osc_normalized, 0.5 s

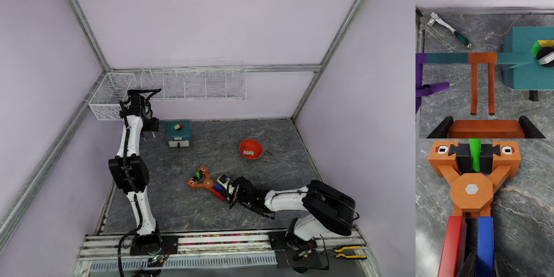R 228 -13 32, 47 61 -64, 79 -62 -1, 16. L 513 358 203, 48 0 -88, 0 -100 0, 65. Camera -106 77 873, 63 -2 -78, -3 -100 0

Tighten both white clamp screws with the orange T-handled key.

[0.000, 0.000, 0.000, 0.000, 0.000, 0.000, 1.00, -0.238, -0.362, -0.079, 0.001, 0.008, 0.313, -0.04]
